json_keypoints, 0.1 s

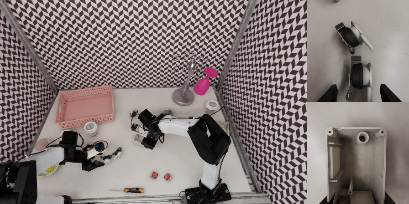R 283 -70 38, 15 22 -96, 85 -53 1, 56. L 225 177 37, 12 -66 -74, -98 -19 1, 55. Camera -147 -36 874, 64 -9 -76, -14 -99 0
{"right": {"points": [265.3, -95.9, 153.3, 251.1, -49.6, 37.2, 315.0, -89.9, 37.9]}, "left": {"points": [210.0, 255.9, 126.4, 188.1, 169.8, 37.6, 261.3, 184.0, 37.0]}}

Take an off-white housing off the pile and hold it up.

{"right": {"points": [264.6, -88.7, 143.0, 270.2, -43.9, 30.4, 300.9, -61.4, 30.6]}, "left": {"points": [210.1, 255.9, 126.5, 188.7, 170.0, 37.6, 261.1, 184.0, 37.1]}}
